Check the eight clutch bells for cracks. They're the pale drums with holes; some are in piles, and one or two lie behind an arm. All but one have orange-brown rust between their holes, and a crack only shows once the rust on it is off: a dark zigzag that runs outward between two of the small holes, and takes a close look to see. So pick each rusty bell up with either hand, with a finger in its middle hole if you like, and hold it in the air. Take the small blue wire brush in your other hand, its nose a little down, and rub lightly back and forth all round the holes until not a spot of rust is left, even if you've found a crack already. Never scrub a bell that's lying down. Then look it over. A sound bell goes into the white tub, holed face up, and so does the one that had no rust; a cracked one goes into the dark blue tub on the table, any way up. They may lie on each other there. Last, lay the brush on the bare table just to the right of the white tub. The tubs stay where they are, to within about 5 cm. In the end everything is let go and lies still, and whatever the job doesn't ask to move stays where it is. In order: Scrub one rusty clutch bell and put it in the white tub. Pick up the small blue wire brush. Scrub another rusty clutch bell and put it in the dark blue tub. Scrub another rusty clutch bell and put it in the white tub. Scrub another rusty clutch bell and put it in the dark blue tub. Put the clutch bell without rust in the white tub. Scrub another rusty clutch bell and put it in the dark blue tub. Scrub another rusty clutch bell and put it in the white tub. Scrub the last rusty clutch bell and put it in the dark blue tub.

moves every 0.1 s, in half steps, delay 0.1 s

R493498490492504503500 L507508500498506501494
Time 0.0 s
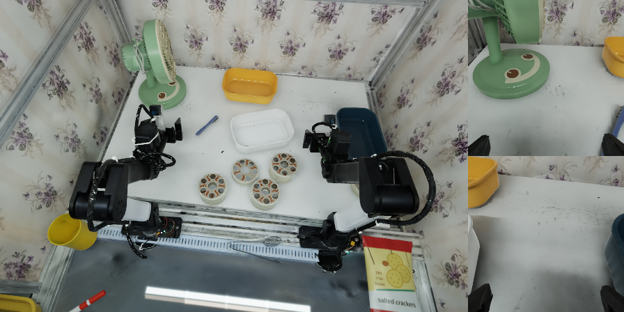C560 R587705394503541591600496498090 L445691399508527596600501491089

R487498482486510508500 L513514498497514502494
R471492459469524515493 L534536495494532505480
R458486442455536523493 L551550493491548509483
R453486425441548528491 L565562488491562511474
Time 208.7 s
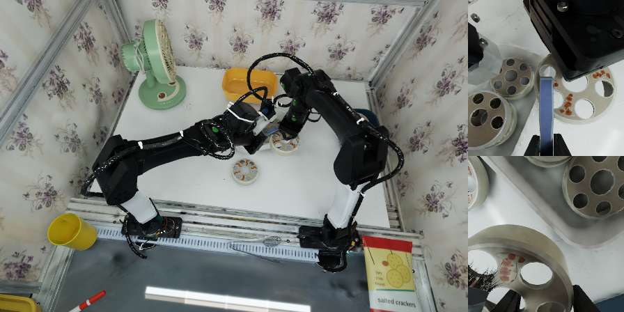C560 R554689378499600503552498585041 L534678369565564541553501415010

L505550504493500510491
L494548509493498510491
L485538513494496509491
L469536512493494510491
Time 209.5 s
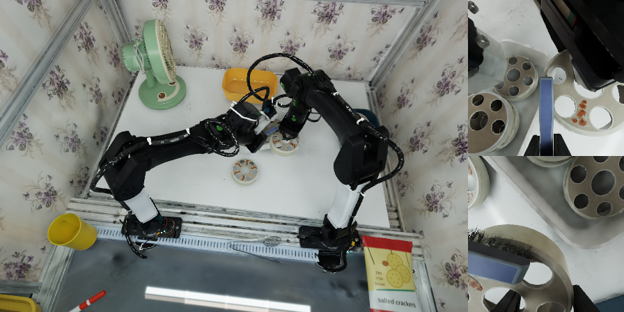C560 R554689377499600503552498586041 L535681372563565542554501416010

L504498465498508501491
L499524478495504506491
L487546492491500511491
L468546511491494511491
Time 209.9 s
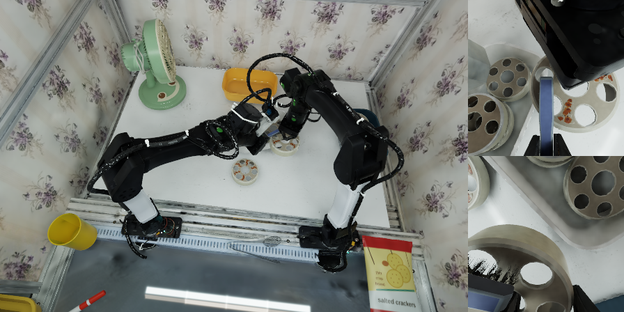C560 R554689377499600503551498586041 L536680369565565540552501415010

L458544518491492511491
L458524513495492506491
L465512503496496505491
L473492490498498501491
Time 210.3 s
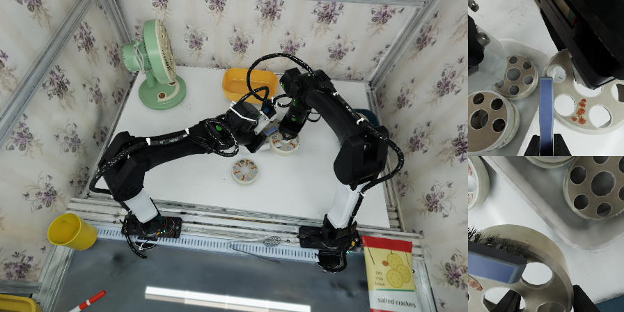C560 R554689378499600503551498586041 L534681372563565542555501416010

L475470486502500496491
R506502498499518498490 L482472461502506496491
R509502496499536498490 L490482435502512499491
R511502495499540498490 L501510440498512504491
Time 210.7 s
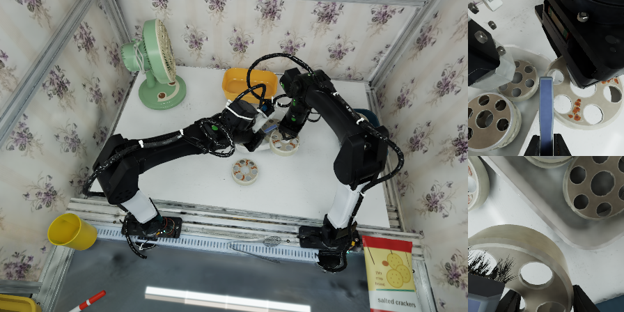C560 R554689378499600503554498584041 L533676371565562543554501416010

R513502493499536498490 L509528451494512509491
R511500495502526499490 L505548472491510511491
R508496501504518499490 L505566476488508514491
R508494504506512501490 L492566476488508514491
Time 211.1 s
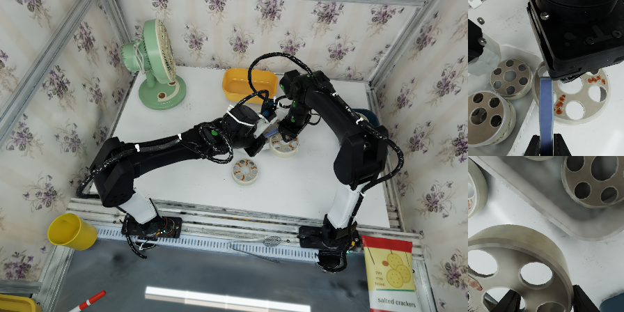C560 R554690376500600500564500577041 L534677367565563542553503415010

R506492505507510500490 L480558475488506511491
R508492504507508500490 L465540479490504507491
R507492500504504499490 L460526482494502505491
R507488500 L470498479496504501491
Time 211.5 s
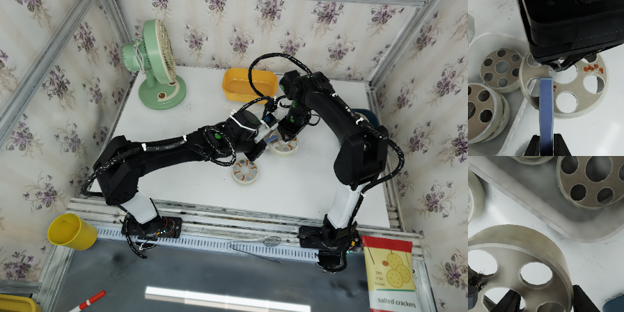C560 R554691376500600501567499574041 L534683365564566540551502414010

R504490502 L483472483499504496491
R504496502 L503486488499506498491
R504502502 L520500493497506502491
R503506500 L510522493493504507491
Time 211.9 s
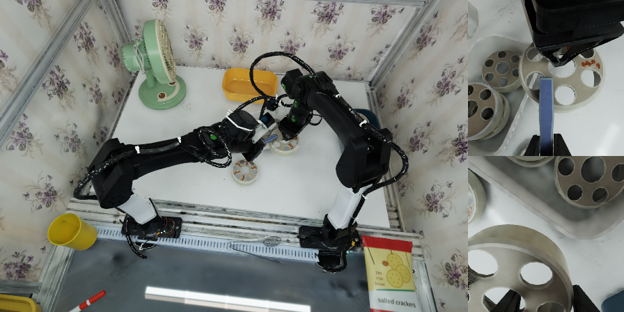C560 R554689376499600504567498574041 L533680364565564540551502414010

R501506502 L493548493489502513491
R501506502 L466550487491500514491
R500506500 L452540485493498510491
R500506500 L456526483493500507491
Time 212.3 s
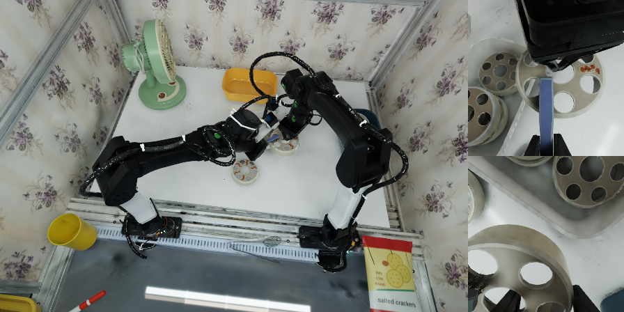C560 R555689377500600504567497574041 L535681364565565539550502414010

R500506500 L459514480495500506491
R500506500 L471494487497500502491
R500506500 L476474488500502497491
R505506494497530500490 L474476484
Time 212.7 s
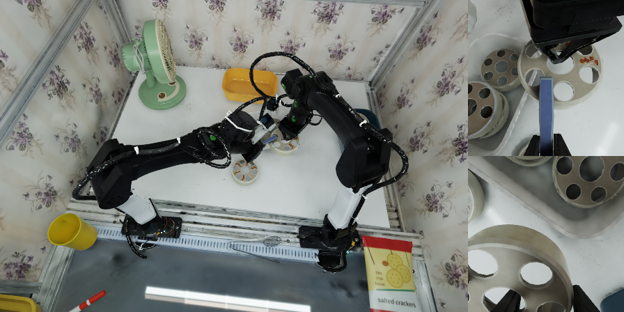C560 R555689377500600504567497574041 L532680363565565539550502414010

R511504487497558500490 L473484480
R513504481497584500490 L471498474500504500491
R515498477500596500490 L469512471
R512490476504602499490 L469518468498506504491
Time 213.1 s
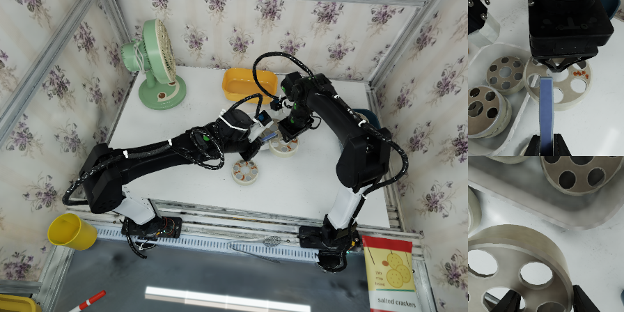C560 R556691375502600501583498555041 L530675362568561541550502414010

R511482477507604500490 L474514467497506502491
R505480476508606501490 L479512464497508502491
R501482477507608500490 L482510461497508502491
R498486484507578500490 L485512469497506502491
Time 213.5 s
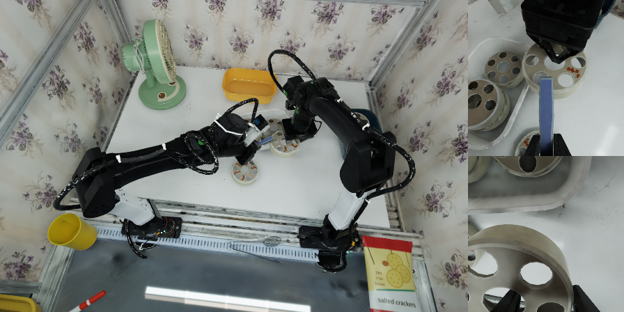C560 R557691371503600499600497509041 L528675358568561540549502413010

R496486491507548500490 L484516477498506504491
R498488494507524500490 L484518484496504505491
R499486496507512500490 L485516489496502505491
R499484498507506500490 L485514489
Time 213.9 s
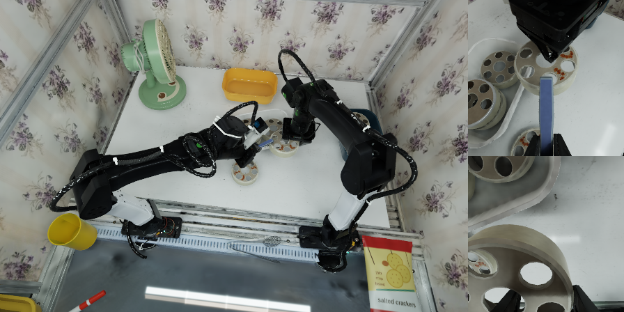C560 R557691370503600498599496483041 L528675356569561539548502412010

R499484498507504500490 L485514489
R499486498507500500490 L487514489
R500492500 L493510493
L496506495
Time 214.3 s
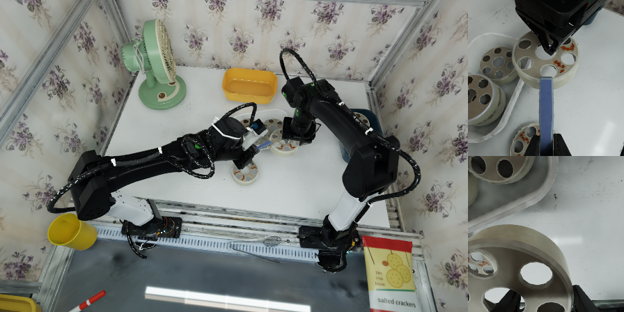C560 R556689370503600501598497481041 L526677355569562538547501412010

hold
hold
hold
hold
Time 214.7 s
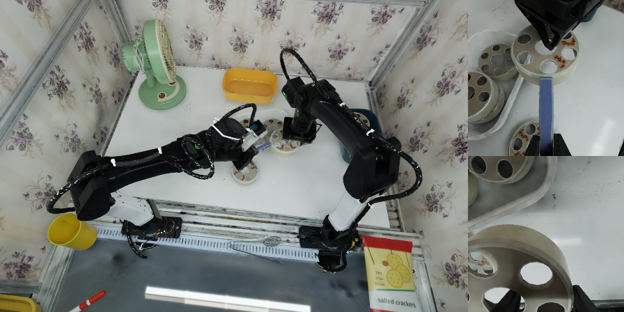C560 R557689369504600501598497481041 L526677355568563537547501412010

R498502494498526501490 L530500511500502500491
R496502488498550501490 L561502520500504503491
R495502486500554500490 L568506525498504504491
R496500488500548500490 L560508526
R498496494502532499490 L532522517496502505491
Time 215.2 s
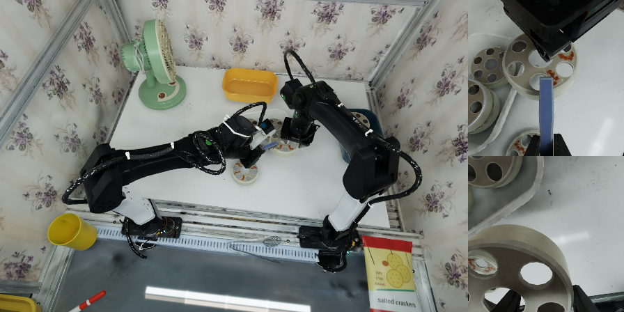C560 R556690368504600500593496464041 L532679357567565535546501411010

R502494499503520500490 L523534511496500508491
R503494500503510500490 L512530503497502507491
R500492500501506502490 L501530494497502507491
R498492501 L489528485496502508491
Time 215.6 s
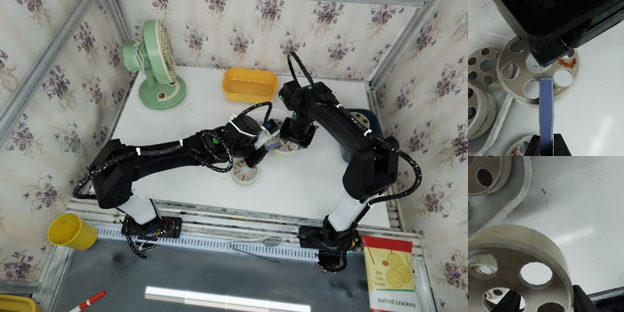C560 R556690368505600499589495455041 L535682358566567534546500411010

R498490501 L482528478497502507491
R498490501 L485502486500502503491
R497490502 L492476496503500498491
R498492504 L508484511502498499491
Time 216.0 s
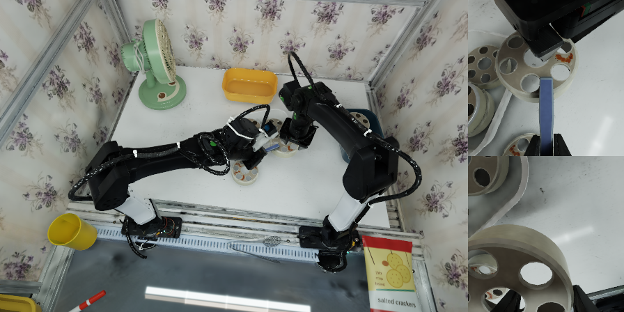C560 R556690368505600499589495454041 L533682356567566534545500411010

R498492504 L519494523501498502491
R498494504 L516512518499498506491
R500496503 L509536506495500511491
L493534493497502510491
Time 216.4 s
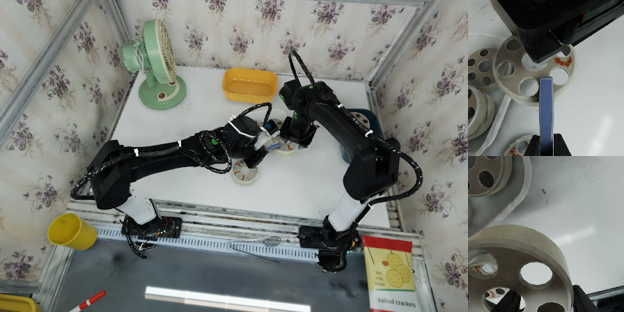C560 R556689368505600500589496454041 L535681357567566534545500411010

L481534484497502510491
L479524485497500507491
L479512488497500507491
L485492493500500503491
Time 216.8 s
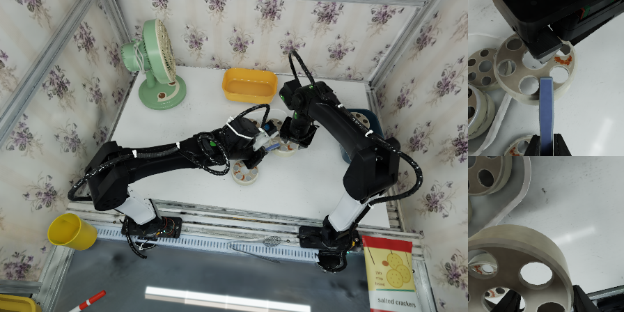C560 R556689368504600500589496454041 L534681356568565534545500411010

L490472497503500498491
R495502494502530499490 L518474497503504498491
R491502484500560500490 L545478497503506498491
R491504484500564500490 L555490505
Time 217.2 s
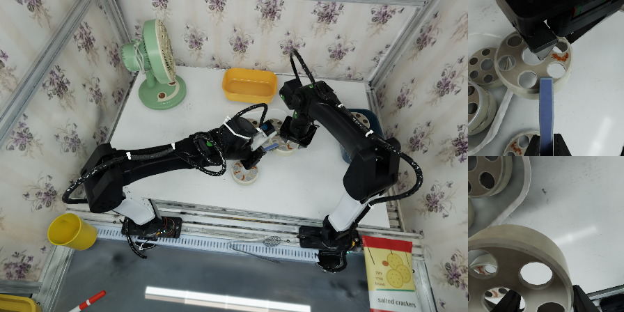C560 R555689368504600500586497449041 L533679355568565534544500410010

R491504484499556498490 L549504514500504503491
R498506487498536497490 L529530516497500507491
R500508490498522497490 L522542514495500511491
R503508493498512497490 L513540498497502510491
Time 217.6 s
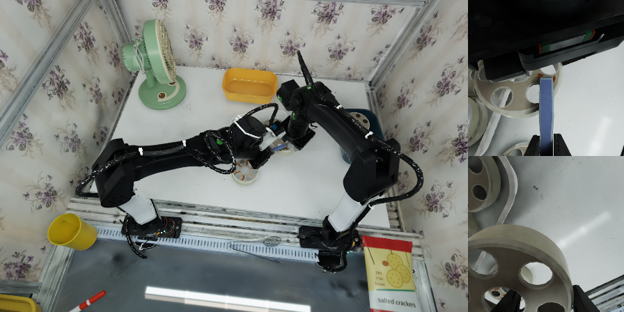C560 R554688367503600500571498430041 L539680355569565532542500409010

R503508493498506497490 L505544486495504511491
R501508494 L497542475495506514491
R501508494 L492542469495506514491
R500508497 L489516481497504507491
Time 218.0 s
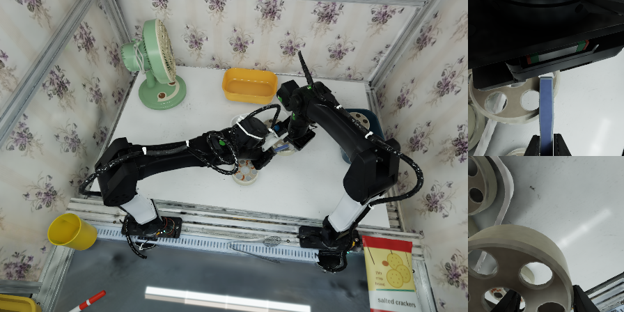C560 R554688366504600499568497427041 L541680355570564532541500409010

R502508499 L484490494501500502491
R503506500 L486498515498496504491
R504506499 L492508530499492506491
R504506499 L498528518497496510491
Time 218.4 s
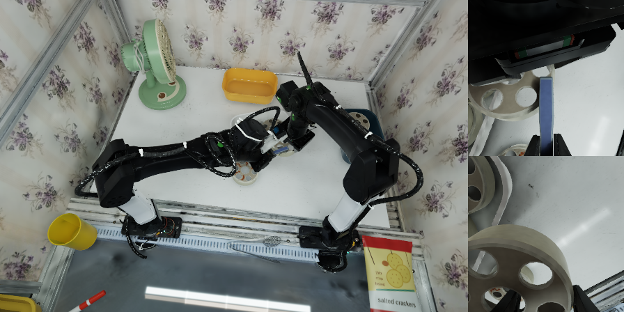C560 R554688366504600499568497427041 L540680353569565531540500408010

R504506499 L502542506495498511491
R504504502 L502540489495504511491
L497536475495506511491
L492526479497504510491
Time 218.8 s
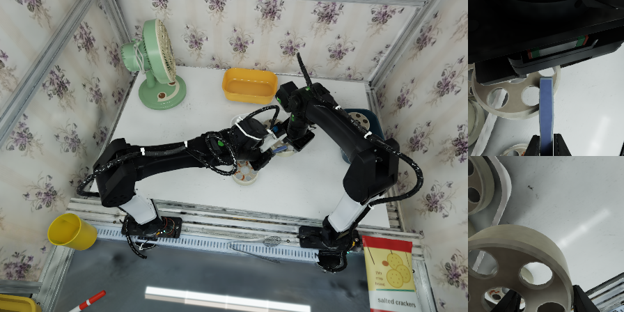C560 R554689366504600499568496427041 L540681354569565531541500409010

L490514480499504506491
L489494488501502502491
L489474495503500498491
L469474498502496496491
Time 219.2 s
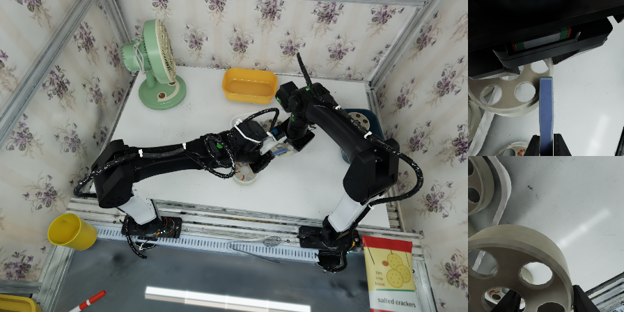C560 R554689366504600499568496427041 L539681352569565530540500408010

L447478499504494495491
L430488509505490496491
L424494525503484498491
L451498528502486499491
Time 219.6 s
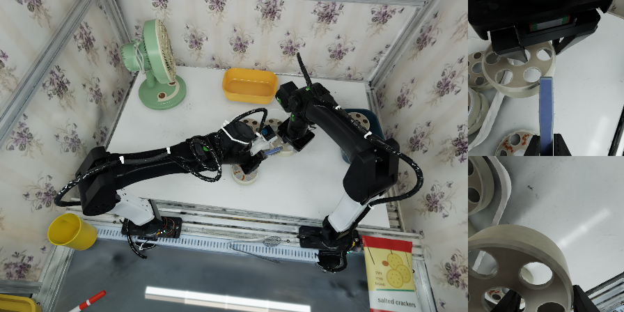C560 R554689366504600499568496427041 L531677351571563533542501409010

L477502519501492502491
L494504509
L497506507
L497506507
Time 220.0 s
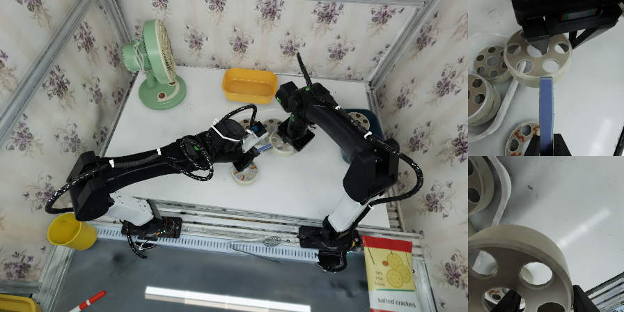C560 R554689366504600499568496427041 L526677353570562536545501411010

L499504508
L497504507
L499504506
L501504504
L501504504
L500504503
hold
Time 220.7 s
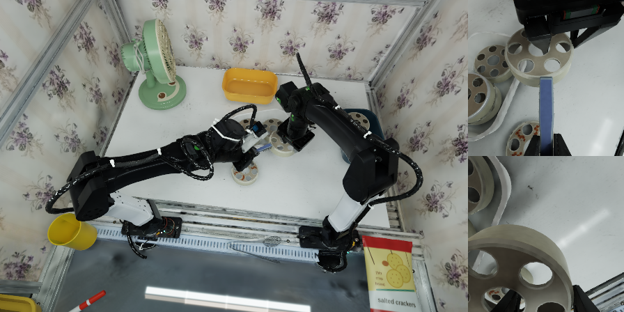C560 R554689366505600499568496427041 L526677353569563536546501411010

hold
hold
R499504516 L489498508500496500491
R497510534503500500490 L477498516500490500491
R494522581507498503490 L441494538500478500491
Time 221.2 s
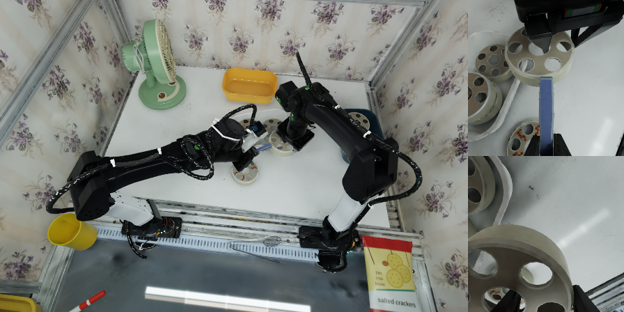C560 R554689367505600499569496427041 L526677354569563537546501411010

R493534621510498503490 L411490554502470499491
R490540650514498505490 L383484567500460497491
R486544663517496507490 L375480570502456496491
R488540624516494506490 L375484570500456497491
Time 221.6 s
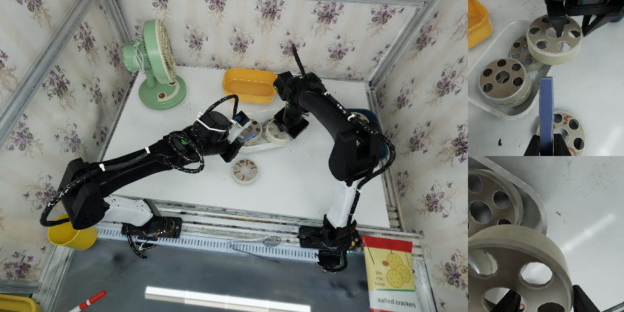C560 R553696385504600500568497427041 L512676365561563548561502420010

R492536585512494503490 L374490568499456498491
R495524541510496503490 L379492565497458500491
R497514520507496503490 L386492560497460500491
R497504512507498503490 L406492548499468498491
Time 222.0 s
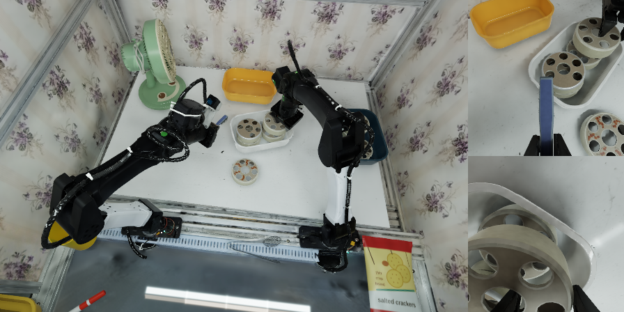C560 R552702397503600504570501428041 L491675379547562563579502439010

R497502510 L424490538500474497491
R499504506 L453486524502484496491
R501504504 L470486517503490498491
R501504504 L489486505
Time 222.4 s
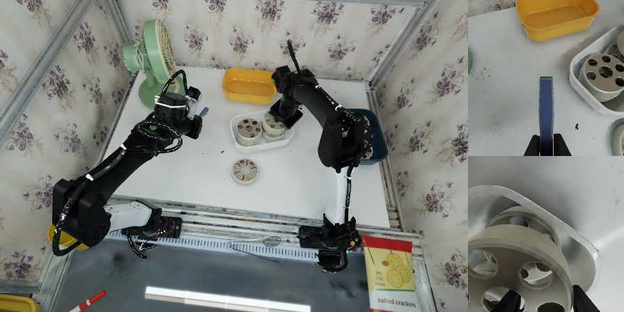C560 R551702398502600506570502429041 L478675386535563569588502453010

R501504504 L497486502
R500504503 L502486499
L502486499
L502486499
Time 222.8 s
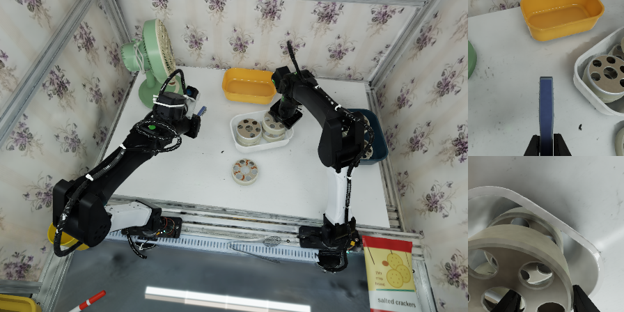C560 R551703399502600506570503429041 L476675387535563569589502454010

R501496502 L502486499
R500496500 L502486499
R502496499 L503486500
R500494497 L503486500
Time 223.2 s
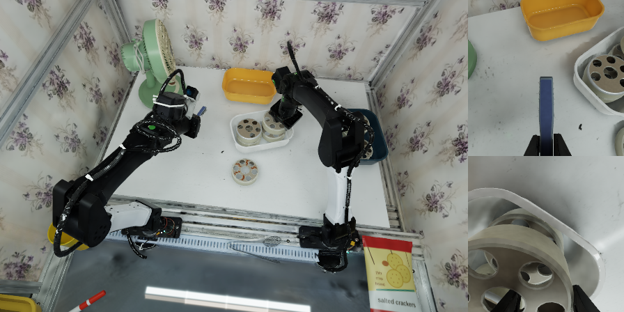C560 R551703399502600507570503429041 L476675386535563569589502454010

R499494498 L503490500
R500492500 L503492500
R500492500 L503494500
R500494500
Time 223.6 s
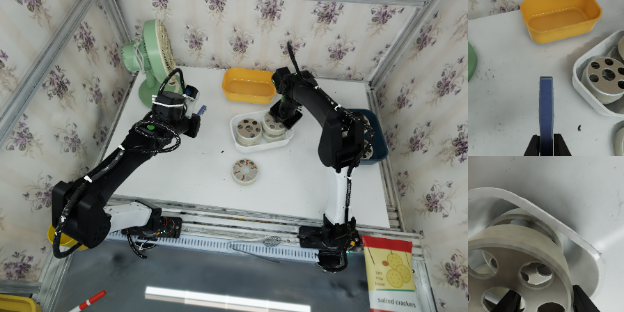C560 R552704399502600506570503429041 L477674386535562570589502454010

R500494500
R500494500
R500494500
R500494500
R500508500497500500490
R498524501493500497490
R498538501490500497490
R498550501488500497490
R498558501485500496490
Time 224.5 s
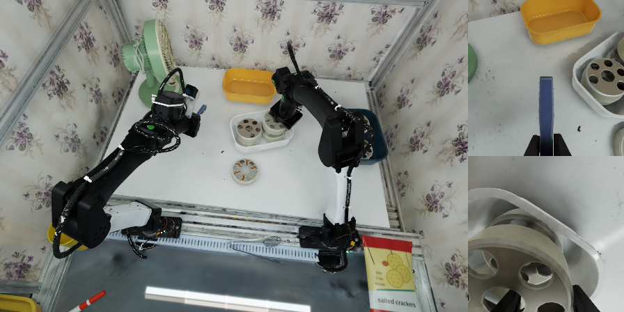C560 R552704399502600506570503429041 L477673387535562570589502454010

R497562502484500494490
R498552504488500497490
R498538504490500497490
R497528502493500497514
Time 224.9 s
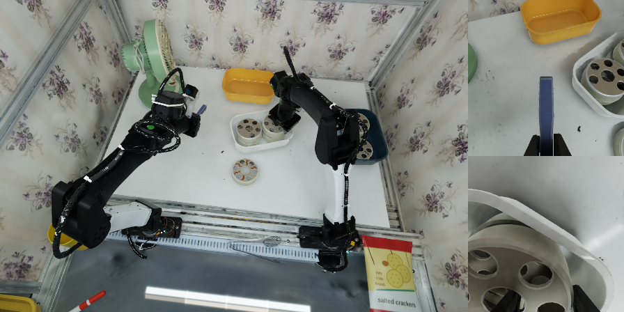C560 R552709399504600501570498429041 L477673387535562570589502454010

R497528502493500497511
R497528502493500497510
R500534493489500498500
R503540488486500495500
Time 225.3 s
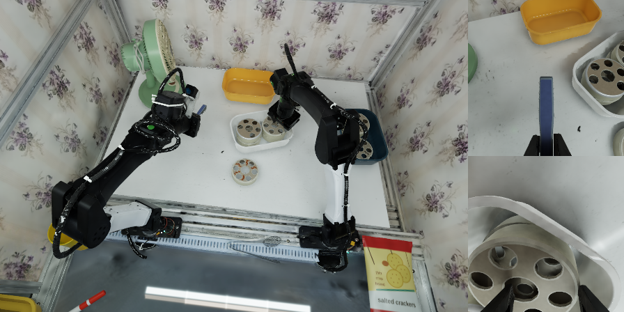C560 R551707401503600505570502429052 L477673387535562570589502454010

R502538486485500496500
R502522486486500495500
R502504486488500497500
R495464472488500497500
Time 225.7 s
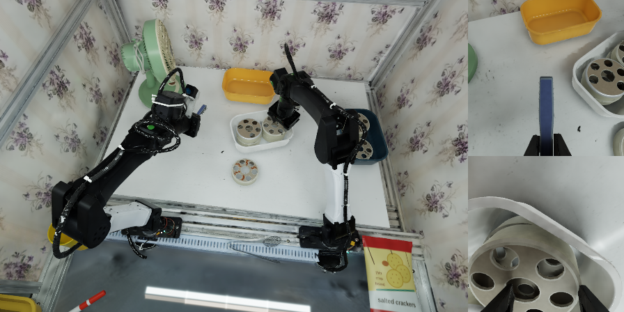C560 R551707401503600505570502429052 L477673387535562570589502454010

R486432456486502498500
R461448412486506501500
R437478371485510503500
R418506338484512504500
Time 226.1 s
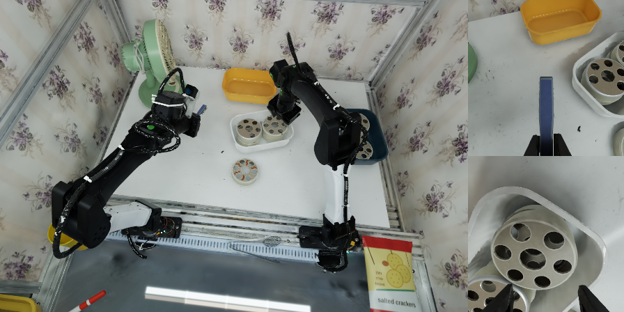C560 R548698397502600505569502428052 L477673387535562570589502454010

R411512345490516507500
R409518363497520510500
R412522371498524511500
R413524373498526511505
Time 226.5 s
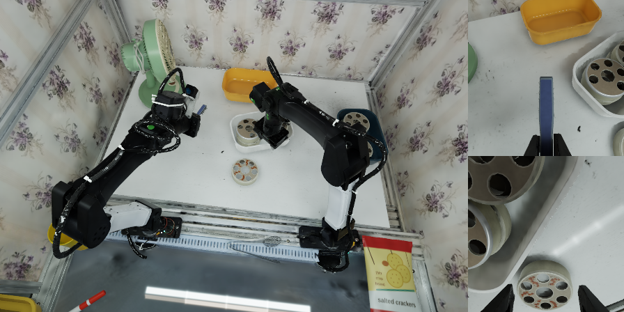C560 R534698372500600501568501427052 L477673387535562570589502454010

R415526372498526511505
R438548404499524508500
R463572438496520505500
R486582473497518502500
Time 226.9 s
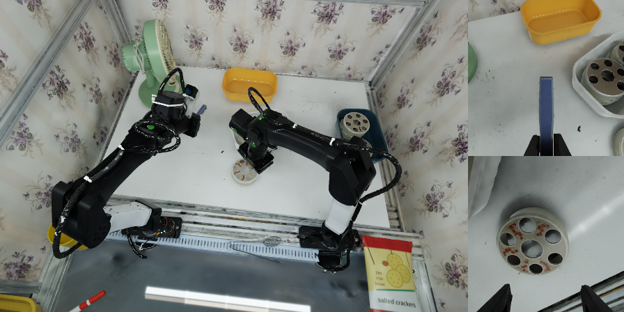C560 R521701353495600502564505423056 L477673387535562570589502454010

R494578492497514502500
R495560496498508501500
R496550495
R501540492495502496500
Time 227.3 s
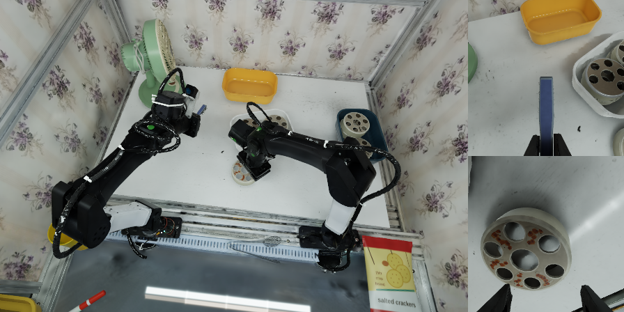C560 R520709352492600504558508419056 L477673387535562570589502454010

R506536488493502493500
R509534486491502491500
R513534483490502490500
R513534483490500490500
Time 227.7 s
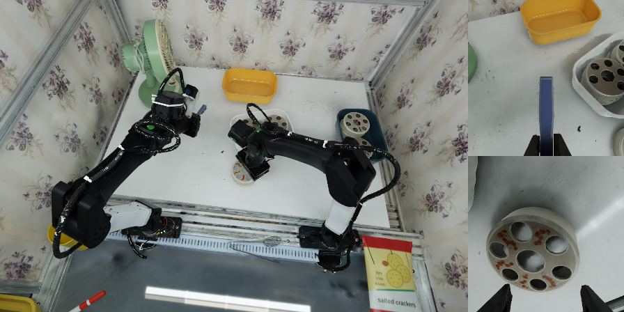C560 R519709353490599505558510419056 L477673387535562570589502454010

R513534483490500490500
R511530485491500491500
R508518487494500495500
R501504492
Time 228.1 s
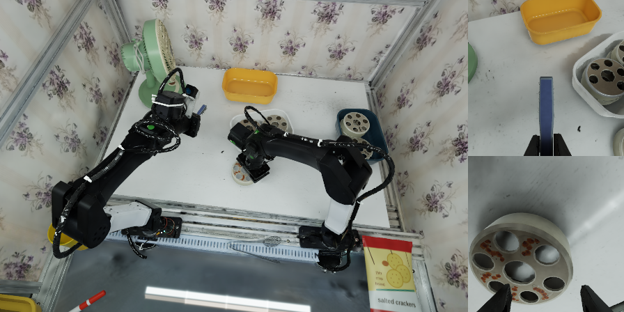C560 R520713352494600502558505419056 L477673387535562570589502454010

R501500494
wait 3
R500512497498500497500
R498524497495500494500
R498530497493500493500
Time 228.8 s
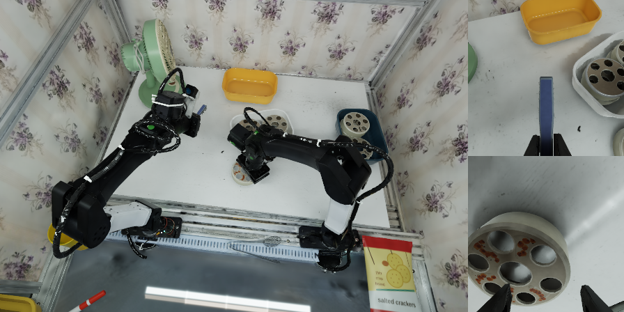C560 R520714351495600501558504419056 L477673387535562570589502454010

R497530500494500492500
R495518504496500495500
R493510507
R491504509500502500500
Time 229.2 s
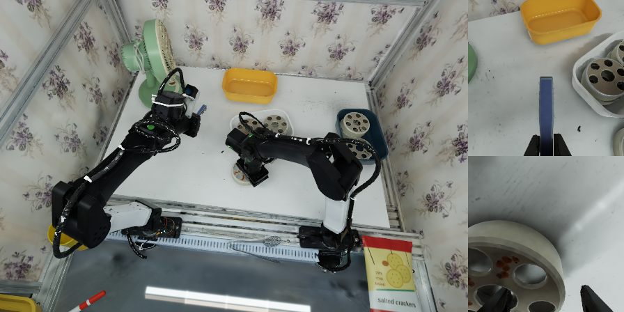C560 R521720350500600496558497419056 L477673387535562570589502454010

R491502509
R491502509
R493500507
R491498509
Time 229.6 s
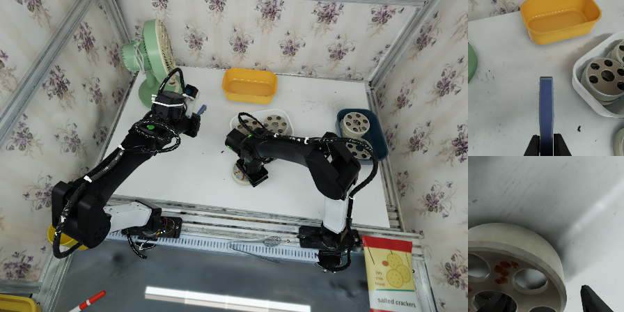C560 R521721350500600496558496418056 L477673387535562570589502454010

R493498507
R491498509
R491498509
R493498507
R495496506
R496496505
R495496504
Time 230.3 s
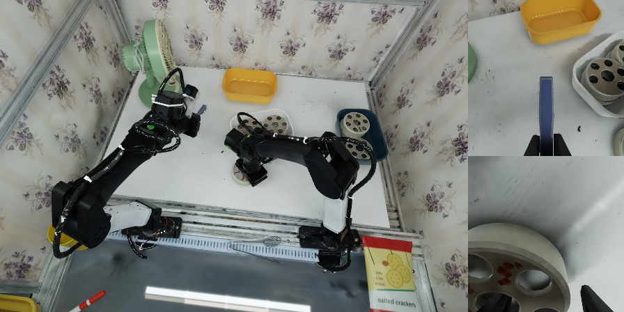C560 R520721350500600496557496418056 L477673387535562570589502454010

R497498502
hold
hold
hold
R500500500499498498460
